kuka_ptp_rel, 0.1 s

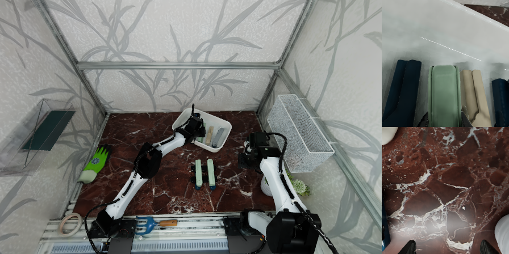R joints -4 68 56 -59 0 1, 251 -326 154, 32 -3 -95, -9 -100 0, 58. L joints -40 154 131 -13 -4 -28, 545 -132 53, 65 -45 -61, -30 -89 34, 26. Camera -108 -38 891, 63 -2 -78, -2 -100 1

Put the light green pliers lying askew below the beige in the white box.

R: GRIP(57.6)
L: PTP_REL {A1 -0.01, A2 0.04, A3 -0.10, A4 0.16, A5 -0.13, A6 0.09}
L: GRIP(0.0)
